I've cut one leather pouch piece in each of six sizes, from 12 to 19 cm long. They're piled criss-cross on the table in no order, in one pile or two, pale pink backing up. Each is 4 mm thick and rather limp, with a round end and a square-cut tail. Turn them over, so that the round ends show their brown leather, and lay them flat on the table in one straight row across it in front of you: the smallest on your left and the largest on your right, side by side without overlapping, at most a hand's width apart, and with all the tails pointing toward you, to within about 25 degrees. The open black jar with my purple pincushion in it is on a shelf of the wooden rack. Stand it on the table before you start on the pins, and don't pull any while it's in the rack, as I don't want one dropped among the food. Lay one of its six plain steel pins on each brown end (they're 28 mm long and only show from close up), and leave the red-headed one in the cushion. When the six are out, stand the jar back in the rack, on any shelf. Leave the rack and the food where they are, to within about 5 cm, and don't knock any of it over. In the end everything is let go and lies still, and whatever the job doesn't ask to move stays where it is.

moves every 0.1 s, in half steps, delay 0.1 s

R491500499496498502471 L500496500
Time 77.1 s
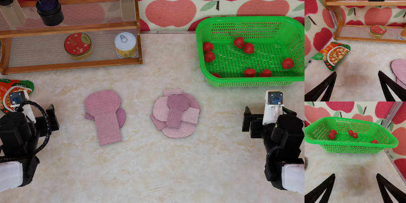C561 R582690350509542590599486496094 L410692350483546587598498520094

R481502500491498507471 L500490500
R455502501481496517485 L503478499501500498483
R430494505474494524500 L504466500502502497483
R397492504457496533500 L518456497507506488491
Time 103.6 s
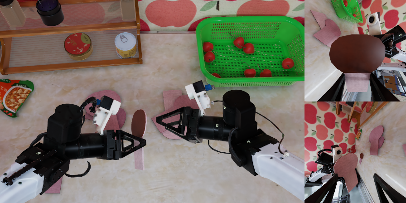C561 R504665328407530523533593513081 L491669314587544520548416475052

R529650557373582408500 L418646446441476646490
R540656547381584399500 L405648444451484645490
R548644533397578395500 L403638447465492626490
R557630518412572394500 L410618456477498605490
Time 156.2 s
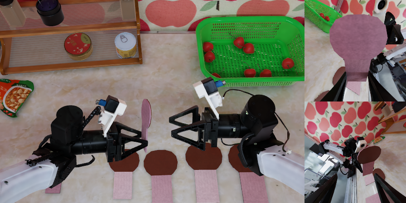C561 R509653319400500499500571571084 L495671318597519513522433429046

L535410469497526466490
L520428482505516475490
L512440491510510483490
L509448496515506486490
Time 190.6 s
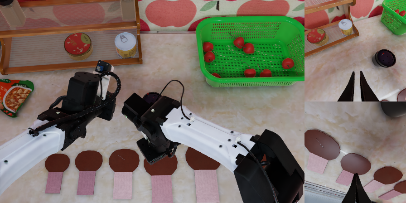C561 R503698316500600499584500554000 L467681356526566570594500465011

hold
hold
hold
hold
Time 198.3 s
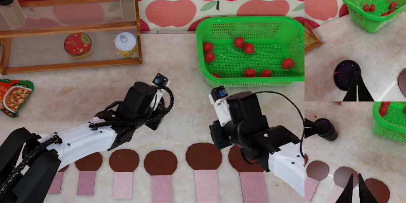C561 R543685333479583552592500538013 L504692354544565561581500442002

hold
hold
hold
L498490499
L498480499
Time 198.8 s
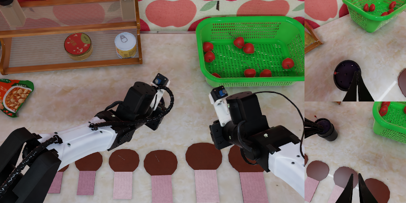C561 R543685333479583552592500538013 L504692354544565561581500441002

L500456500
L498434499
R497500501 L489428491496498502499
R495498501 L478430482492498505499
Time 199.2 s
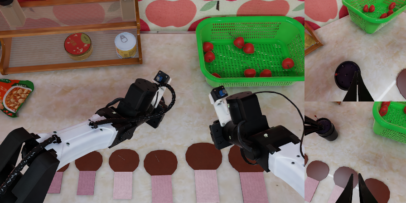C561 R543685333479583552592500538013 L505689355544566561581500441001

R471494518505494503500 L452452464483494513499
R447488531509488505500 L430476449472492523499
R411484556517482510500 L393504425456490534499
R378476576527476514500 L370518409444486543499
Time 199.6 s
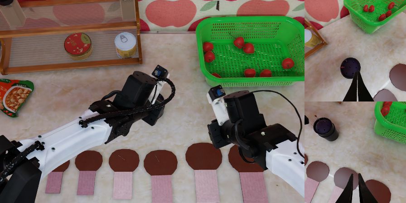C561 R542685334478583551592500539013 L502683352541570558581501441001

R359480588532472517500 L350528392433484546499
R353486594534472520500 L339536379426484549499
R369490587533474519500 L334548368420486548499
R383490575533476519500 L332552360416486548499
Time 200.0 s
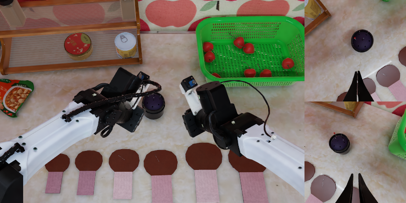C561 R522687345467577555586500551013 L481688341519591536585503448001

R415482552527482516500 L349550366420488541499
R438476538522486513500 L367548372425490537499
R458474524517490510500 L395546386434494528500
R468476518512492507500 L414542398442496524500
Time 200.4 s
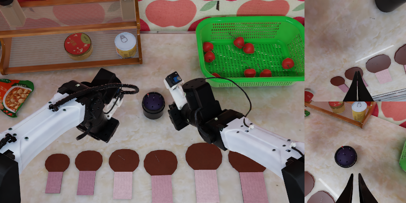C561 R513689352460570559583500556013 L461695329501600506589502454001

R472484511509494505500 L439526415456498516500
R474488508508494502500 L458514431468498511500
R475490506508494502500 L471506443474500508500
R476492505506494501500 L477502449479500508500
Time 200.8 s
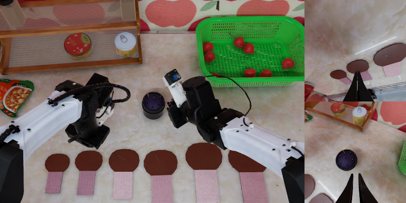C561 R512687353458568560582500557013 L454699323495600493589501454001

R483492506505496503500 L478502452480498507500
R490494506 L479502453480498507500
R495496504 L479502453480498507500
L481500458483498506500
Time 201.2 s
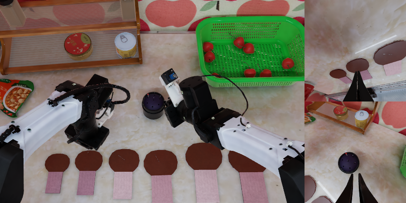C561 R509686354456566561581500558013 L454699322494599490589501454001

L485500470488498504500
L491498480493498503500
L496496491
L499496497
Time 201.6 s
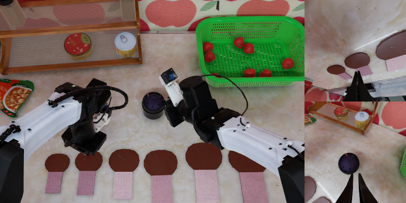C561 R509686354456566561581500559013 L451700317492598484589500454001

L501496503
L502496504
L502496504
L502496504
L502496504
L502496504
L502496504
L502496504
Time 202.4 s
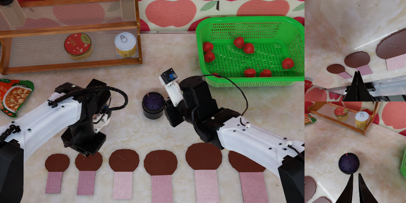C561 R509686354456566561581500559013 L451699317492598483589500455001

hold
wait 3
R496502502 L501506503
R491502507 L502512504
R485510517 L501524505
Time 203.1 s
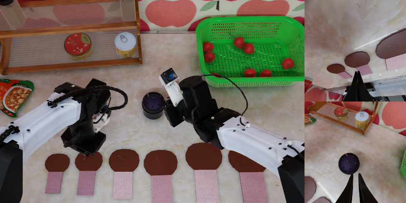C561 R509686354456566561581500559013 L451699317492598484589500455001

R479516523498498499500 L501538503
R480524525 L499542502
R480526525 L500540500
R484520519 L501532503
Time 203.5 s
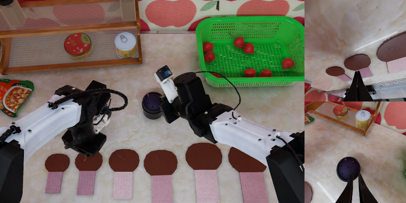C561 R506689358456567560581500559013 L452701317493599485589500455000

R486510515 L500528500
R489500510 L498526496495502501514
R493494508 L498524496493502503512
R495494504 L497524493493502503509
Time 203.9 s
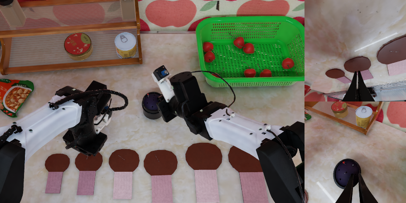C561 R504692360456568559581500559013 L452703318493599487589500455007

R496496502 L498518496493502503500
R496498502 L499510497
R496498502
R497498501 L499496502
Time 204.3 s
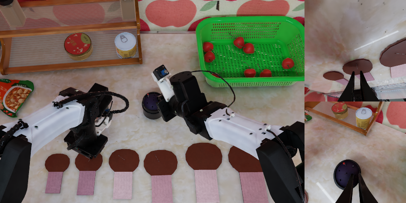C561 R504692360456567560581500559013 L452705317492598484589500455012

L499492502
L499470502
L500448500
R500500500500500500488 L499428502
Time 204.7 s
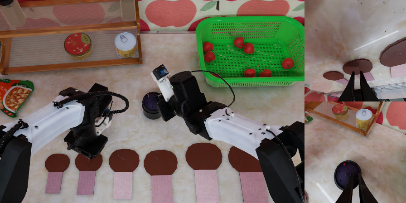C561 R504691360456566560580500559013 L451705317492598483589500455012

R500502500500500500488 L499414502
L499426497
L497442493
R503490499 L496462491
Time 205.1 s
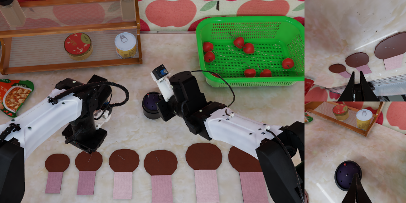C561 R503691360455566560580500560000 L452697319492598484589500455012

R503480499 L495472492
R503456499 L507468504509500496500
R503434499 L519466516516502493500
R511428490498502496500 L545456538533504484500
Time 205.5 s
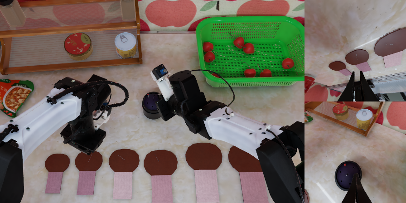C561 R503690361456567559580500560000 L452696317491598482589500455012

R517428480492502493500 L566448560548506478500
R540452452478502482500 L601438588566508467500
R559482428464502471500 L622434608578508458500
R587516393442502456500 L635438622587508452500
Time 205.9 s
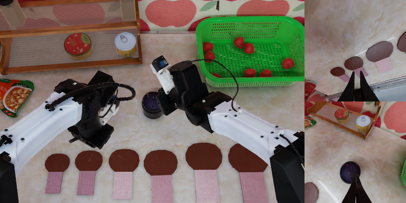C561 R504682360457569558580500560000 L459692323498600497587501451012

R607534371428504445500 L640444628590508447500
R624550355419504437500 L638450629588508443500
R635560340413504434500 L639444634587508440500
R635572340412502436500 L620438623578506444500
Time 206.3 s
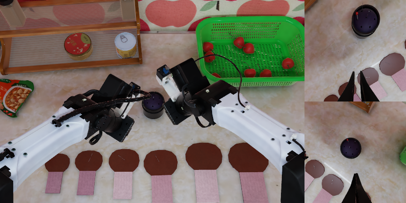C561 R514685345474591533580501560000 L479690337522591535583501445012

R634580345414502437500 L606438607567504449500
R617570370427502447500 L575448577549502464500
R599552392441500455500 L553456552534502474500
R573526420458500468500 L535458535523500481500
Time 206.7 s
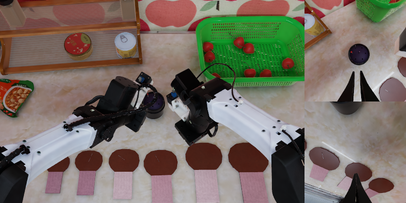C561 R528696328498600500581502559000 L491687349538574556582501443012

R557514439469500477500 L525464524518500485500
R546506453478502482500 L519474516513500489500
R542504460481502484500 L516478512511500490500
R540504464483502485500 L514480511510500492500
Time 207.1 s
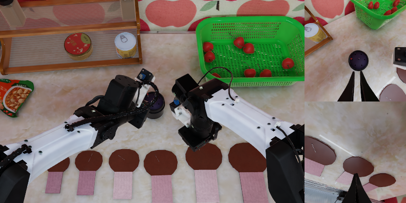C561 R531698324504600492580502559000 L493685352541569559582501443012

R539504465483502485500 L514480511508500491500
R539504465485502486500 L513482510507500492500
R537504466484502488500 L509488505505500496500
R532502470486502489500 L505492503
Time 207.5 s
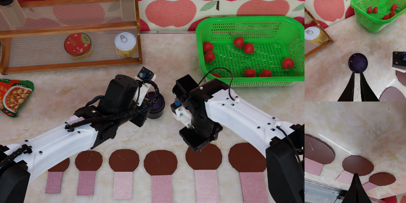C561 R533699322506599490581502559000 L494683353543566561582500443012

R522498478491500492500 L502496501
R511498486494500494500
R505498491
hold
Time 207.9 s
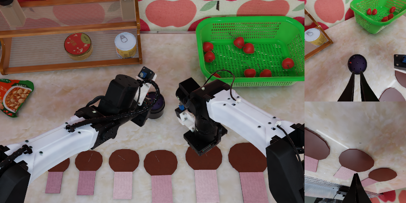C561 R536699319510598484581501558000 L495683353543566562582500443012

hold
R496498502
R496500502
R496500502
R496500502
R496500502
R498500503
R498500503
R498500503
R498508503 L503504502
R497516505 L507510504
R499534506 L513520513
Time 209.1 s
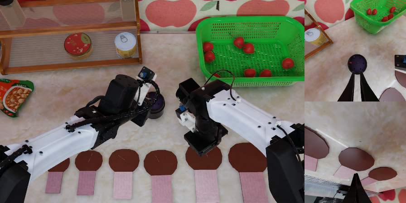C561 R536699319510598484581501559000 L495683353543566562582500443012

R501550503 L520532521
R502554501 L525532531
R501546503 L531524537
R498528508 L529508534506500494500
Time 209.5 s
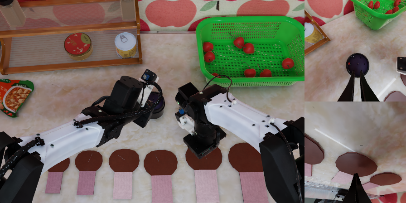C561 R536704319511598484581501559000 L496689354542568560582500443012

R498516508 L527498530508500495500
R498510503502500501514 L518492520508500495500
R502508501500500500512 L514490515506500494500
R503508499498500499509 L512490512505500496500
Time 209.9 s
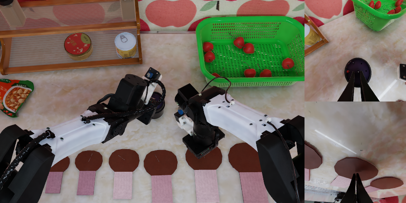C561 R536706320510598485581501559008 L498692358542568560582500443012

R503508499 L511492509
R501506498 L511492509
L511494509
R501496498 L509494508
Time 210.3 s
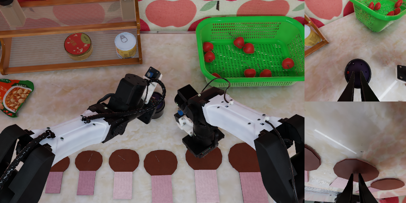C561 R536707319510598484581501559013 L499691359543567561582500443012

R501494498 L507496504
R501472498 L504498500
R500450500
R500428500 L500500500500500500488
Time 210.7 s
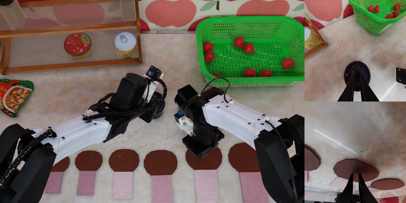C561 R536707319511598484581501558013 L500690359543566562582500443012

R498412503 L498500499500500500488
R500422500 L497500501
R503438495
R504458493 L497490501
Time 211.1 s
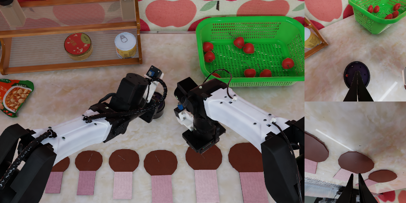C561 R535700320511598484581501559013 L500690359544566562582500442000

R503468495 L497480501
R500470500 L497456501
R498472503 L498436499
R498472503505500503500 L490430494499500502500
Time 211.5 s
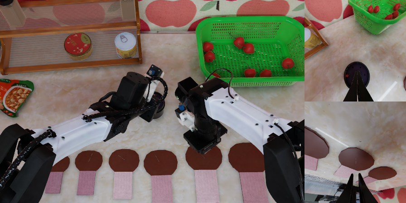C561 R536699319512598482581501558013 L500689359543566561582500442000

R497472505505500503500 L481428489498498503500
R489470514511500509500 L457444474491492507500
R482472522516500512500 L438468463483488513500
R461472546532500521500 L410492444470482519500
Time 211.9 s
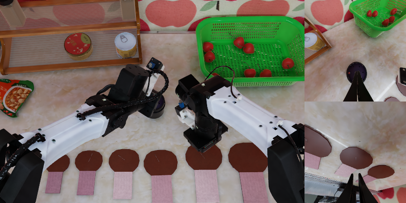C561 R536695320510598485581501559013 L499682358542568560582500443000

R439470571545500529500 L384506433462476524500
R410466605565500543500 L353516419452470530500
R392464627578500553500 L331524404444466532500
R377472636584498562500 L319540390436464534500
